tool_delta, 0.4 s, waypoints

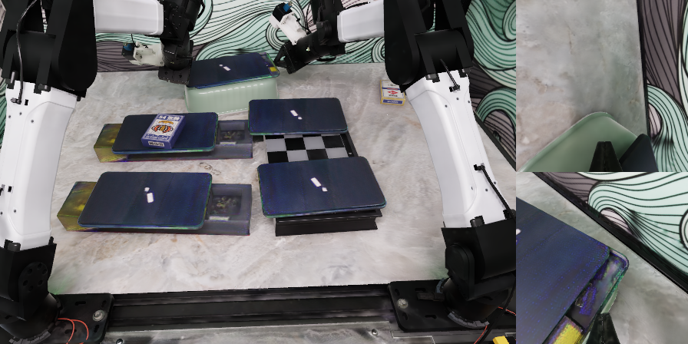R 42 428 833, -62 56 54, 66 1 75, 0. L -208 431 786, -21 76 62, 15 -60 79, 0. Camera 508, -2 70 71, 100 2 0

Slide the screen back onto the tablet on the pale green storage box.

R500492504502498499500 L485506498499497500500
